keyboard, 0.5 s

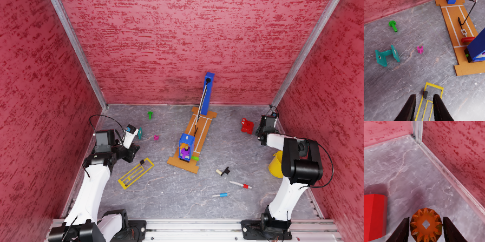R 499 820 607, 50 62 61, 82 -11 -56, 42. L -208 711 434, 36 66 66, 88 0 -48, 22. Camera 893, 1 77 64, 100 -1 0

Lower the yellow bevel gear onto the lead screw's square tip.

R> a58 r25 s17 k8 q19 j1 x42 L> x1
